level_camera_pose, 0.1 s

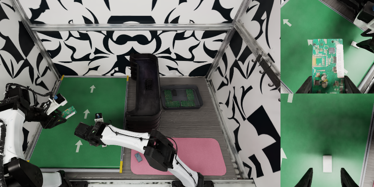R -196 813 337, -11 90 42, 98 4 17, 46. L -369 673 375, 44 82 37, 64 1 -77, 47. Camera 911, 1 79 61, 100 -1 0
R451703334489590542598504517046 L408668344544582537564501423047

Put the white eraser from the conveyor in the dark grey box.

R452706332493591541599500516046 L408668344544582537564501423036
